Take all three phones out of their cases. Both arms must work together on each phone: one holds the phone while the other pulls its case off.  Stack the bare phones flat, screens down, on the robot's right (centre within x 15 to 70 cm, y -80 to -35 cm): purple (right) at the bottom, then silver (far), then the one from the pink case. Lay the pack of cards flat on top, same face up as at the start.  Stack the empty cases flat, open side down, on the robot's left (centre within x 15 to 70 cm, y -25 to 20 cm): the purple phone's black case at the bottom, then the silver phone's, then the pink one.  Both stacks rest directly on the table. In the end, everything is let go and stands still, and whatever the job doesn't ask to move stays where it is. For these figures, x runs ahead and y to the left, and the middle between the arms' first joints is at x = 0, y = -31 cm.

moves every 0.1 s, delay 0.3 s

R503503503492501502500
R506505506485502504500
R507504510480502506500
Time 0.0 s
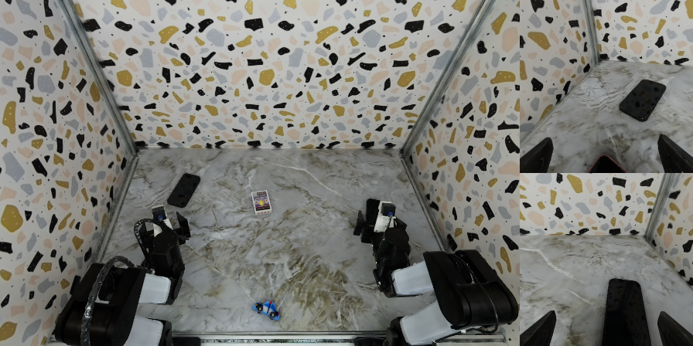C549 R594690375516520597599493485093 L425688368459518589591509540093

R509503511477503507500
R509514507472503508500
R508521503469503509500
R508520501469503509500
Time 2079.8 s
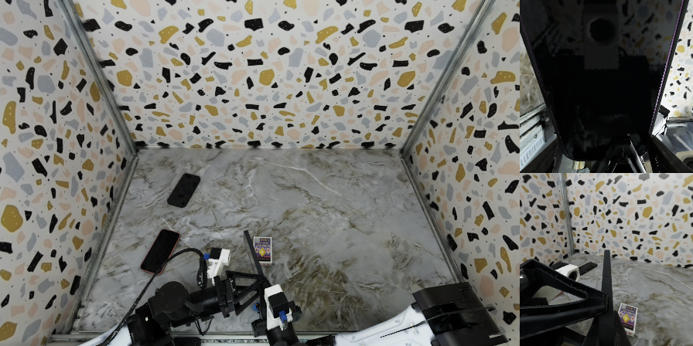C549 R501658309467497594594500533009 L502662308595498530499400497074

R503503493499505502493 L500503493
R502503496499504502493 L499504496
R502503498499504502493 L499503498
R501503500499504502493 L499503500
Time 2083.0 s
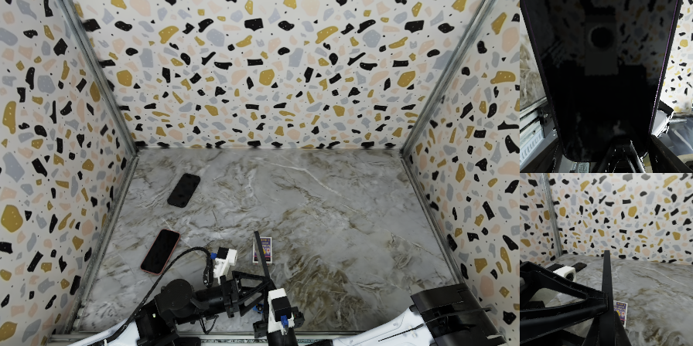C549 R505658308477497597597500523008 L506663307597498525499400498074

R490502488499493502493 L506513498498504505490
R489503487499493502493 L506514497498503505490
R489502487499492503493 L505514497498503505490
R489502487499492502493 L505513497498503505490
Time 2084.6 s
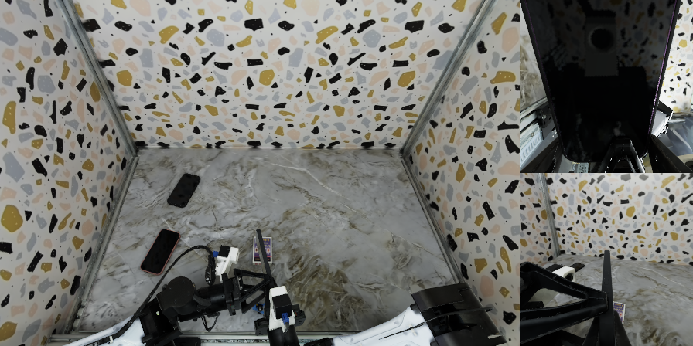C549 R505658309478497598598500522008 L507663309597497525498400498074

R489503486499492503493 L505514496498503506490
R489503487499492503493 L506515497498503506490
R489503487499492503493 L506515498498504506490
R489503486499492503493 L507515498497504506490
R488503486499492503493 L508516498497504506490
R488502486499492503493 L508516498497504506490
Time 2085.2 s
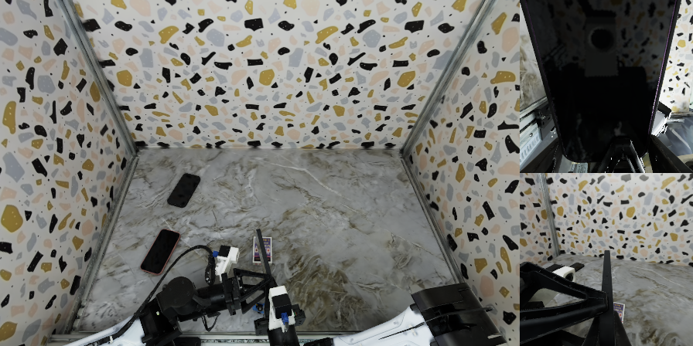C549 R505658309478497598598499522008 L507663309597497525497400498074

R488502485499492503493 L509516499497504506490
R487502484499491503493 L509516498497505506490
R486502483499491503493 L509517498497505506490
R486502482499491503493 L509517497497505506490
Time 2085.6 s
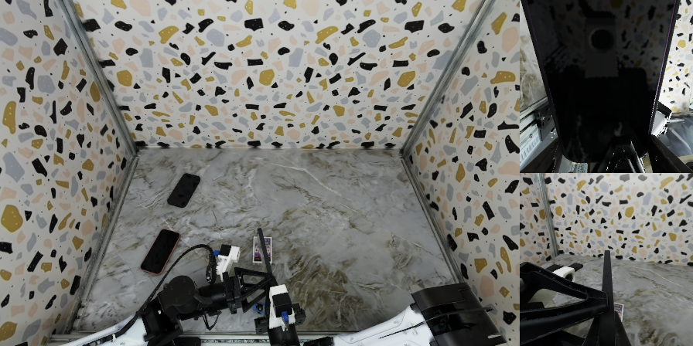C549 R506658310479497598598499521008 L507663309597496525497400498074

R485502481499490504493 L510518497497505507490
R485502481499490504493 L510518497497506507490
R484502480499490504493 L510518497496506507490
R484502479499490504493 L509518496496505507490
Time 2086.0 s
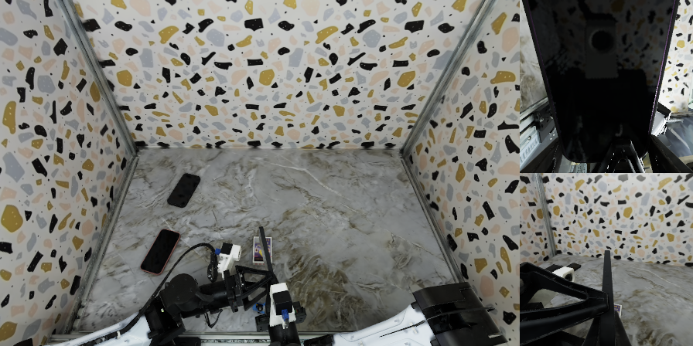C549 R506658311480497598598498520008 L508663310597496524496400498074

R483502478499489504493 L509517494496505508490
R483502478499489504493 L508517494496505508490
R483502478499489504493 L508517494496505508490
R483502478499489504493 L508517494496505508490
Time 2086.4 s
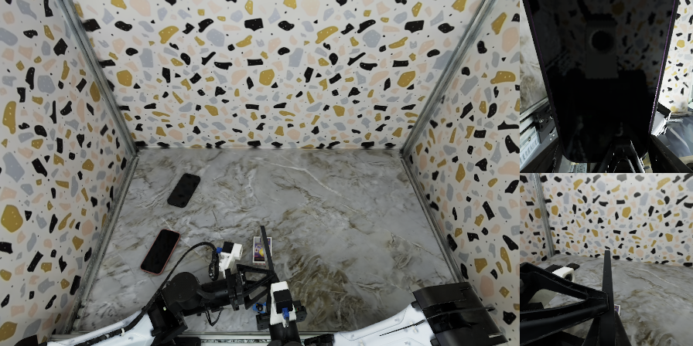C549 R507658312481497598598498519008 L508663311597495524496400498074

R483502478499489504493 L508518494496505508490
R483502478499489504493 L508518494496505508490
R483502478499489505493 L508518494496505508490
R483502478499489505493 L508518494496505508490
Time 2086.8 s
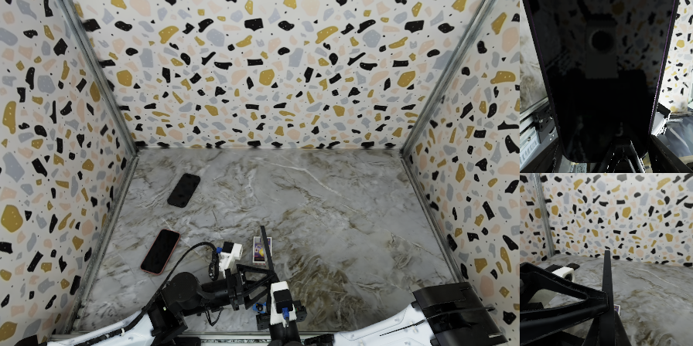C549 R507658312481497598598498519008 L508663311597495524496400498074

R483502478499489505493 L508518494496505508490
R483503478499489505493 L508519494496505508490
R483503478499489505493 L508519495496505508490
R483503478499489505493 L508519495496505508490
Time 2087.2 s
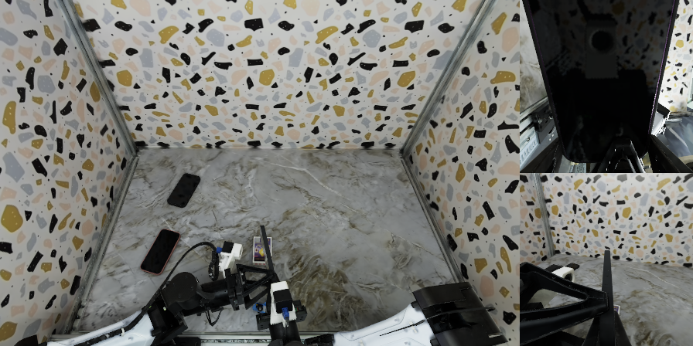C549 R507658312481497598598497519008 L508662311597495524495400498074

R482503478499489505493 L500500500500500500490
R482503478499489505493
R482504478499489505493 L500501499
R483503478499490505493
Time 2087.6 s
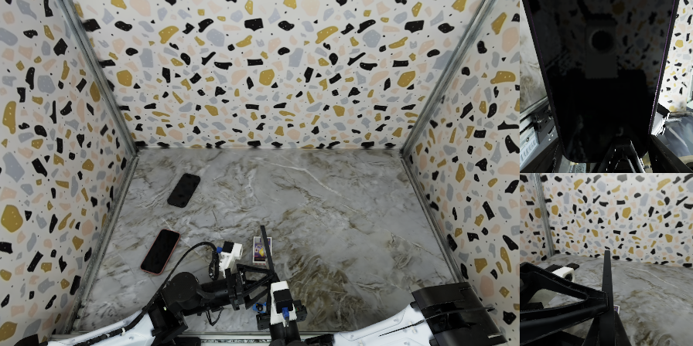C549 R507658312481497598598497519008 L508662311597494523495400498074

R484502478499490505493
R484502479499490505493
R484502479499490505493
R484502479499490505493 L503500499500503502490
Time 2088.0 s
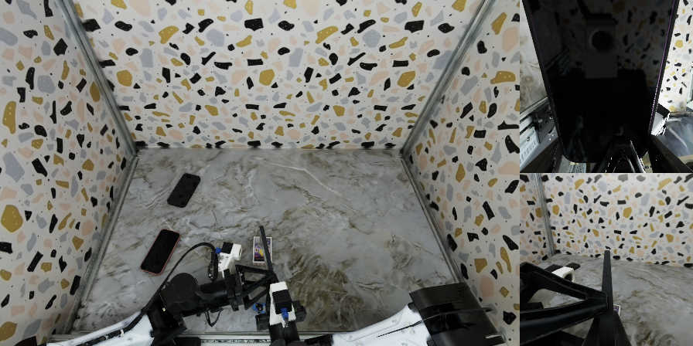C549 R507658312481497598598497519008 L508663311597494524495400498074

R484502479499490505493 L505501498500505503490
R484503479499490505493 L507501496499507504490
R484502479499490505493 L509502495499509504490
R485502479499490505493 L509501496499508504490
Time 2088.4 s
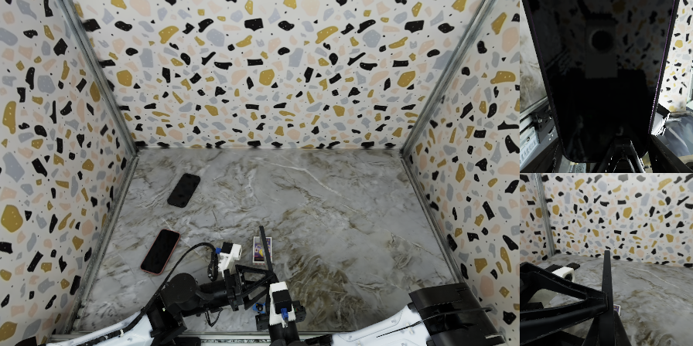C549 R506658312481497598598497519008 L508663311597494523495400498074

R485502479499490505493 L509501496499507504490
R484502478499490505493 L508501496499505504490
R484502478499490505493 L508501497499504504490
R484502478499490505493 L508501497499504504490
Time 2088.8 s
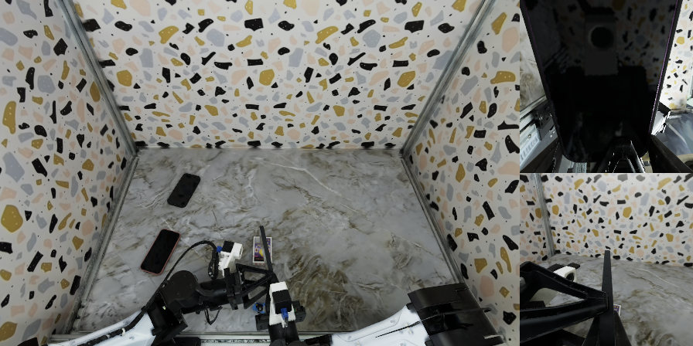C549 R506658312481497598598497519008 L508663311598495521495400498074

R484502478499490505493 L508501497499504504490
R484502478499490505493 L508501497499504504490
R484502478499490505493 L508501497499504504490
R484502478499490505493 L508501497499505504490
R484502478499490505493 L508501496499505504490
R484502478499490505493 L508501497499504504490
R484502478499490505493 L508501497499504504490
R484502478499490505493 L508501497499504504490
R484502478499490505493 L509502497499504505490
R484502478499490505493 L511502497498504506490
R484502478499490505493 L511502497498505506490
R484502478499490504493 L510502496498505505490
R484502478499489504493 L510503496498505505490
R484502478499489504493 L510503496498504505490
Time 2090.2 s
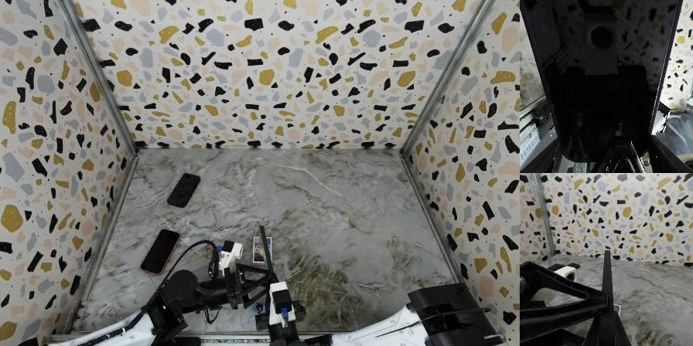C549 R507658312481497598598498519008 L508663311598495520496400498074

R484502478499489504493 L510502496498504505490
R484502478499489504493 L510503496498505505490
R484502478499489504493 L510503496498505505490
R484502478499489504493 L510502496498505505490
R484502478499489504493 L510502496498504505490
R484502478499489504493 L510502496498504505490
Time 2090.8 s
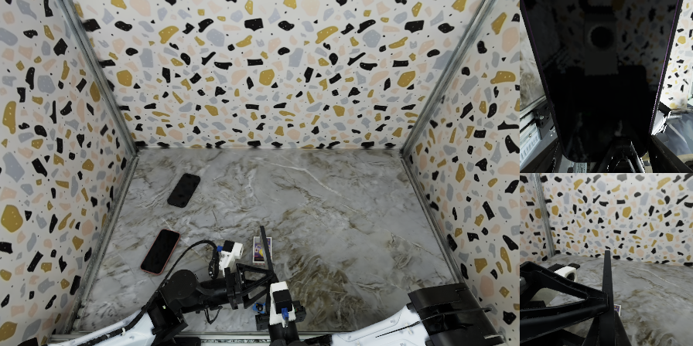C549 R507658312481497598598498519008 L508663311598496520496400498074

R484501478499489504493 L510502496498505505490
R484501478499489504493 L510501496498505504490
R484501478499489504493 L510501496498505504490
R484501478499489503493 L512502497498505505490
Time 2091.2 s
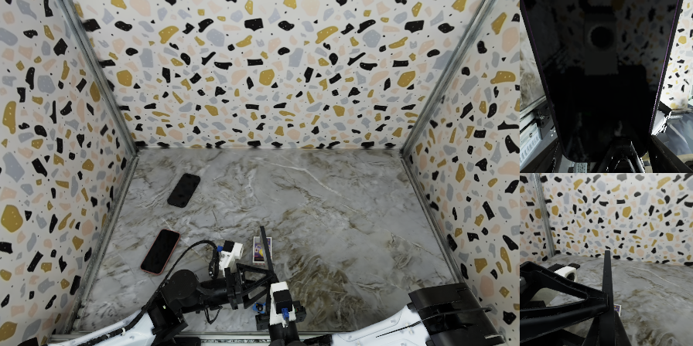C549 R507658312481497598598499519008 L508663311598496520496400498074

R484501478499489503493 L514502497498505506490
R483500478499489503493 L513502497498505506490
R483501478499489503493 L513502497498505506490
R482502477499489503493 L512503496498505506490
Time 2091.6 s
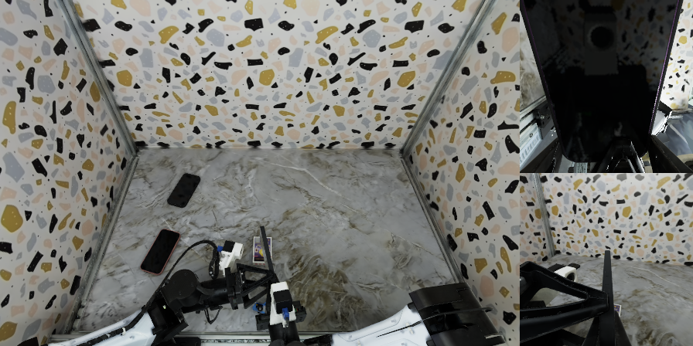C549 R507658312481497598598499519008 L508663311598496520496400498074

R482502477499489503493 L511503496498505506490
R481502477499489503493 L511503496498505506490
R481502477499489503493 L511503496498505506490
R481501477499489503493 L511503496498505505490
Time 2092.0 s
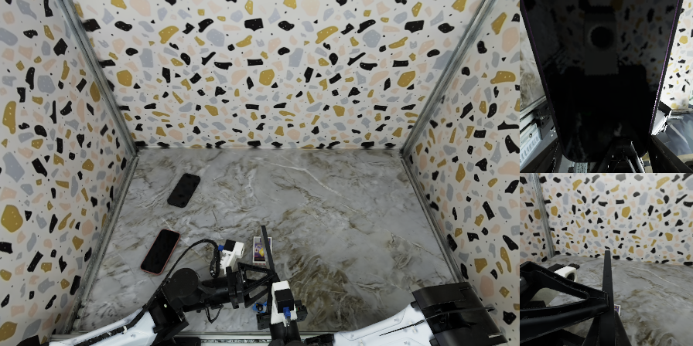C549 R507658312481497598598499519008 L509663311598497520497400498074

R481501477499489503493 L511502496498505505490
R481501477499489502493 L511502496498505505490
R481500477499489502493 L511502496498505505490
R481500477499489502493 L511502496498505505490
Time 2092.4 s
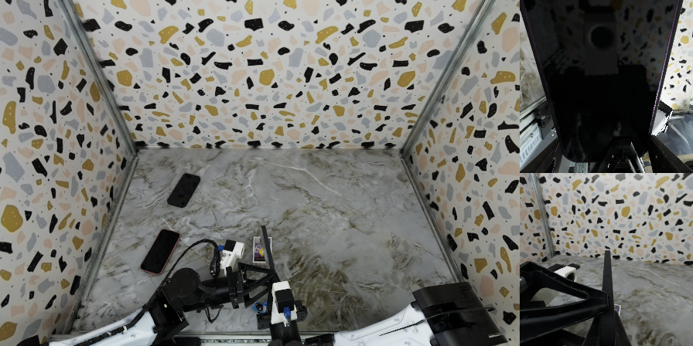C549 R507658312481497598598500519008 L509663311598497520497400498074

R481500477499489502493 L511501496498505505490
R481500477499489502493 L511501496498505505490
R481499477499489502493 L511501496498505505490
R480499477500489502493 L510500496498505504490
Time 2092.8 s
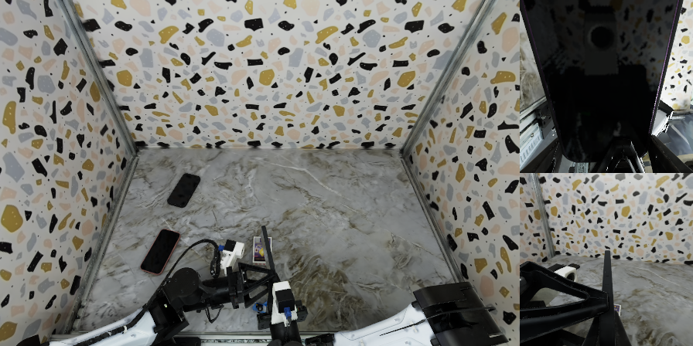C549 R507659312481497598598500519008 L509663311598497520498400499074

R480499477500489502493 L510500496498505504490
R480499476500489501493 L510500495498505504490
R480499477500489502493 L510500496498505504490
R480500477499489502493 L510502496498505505490
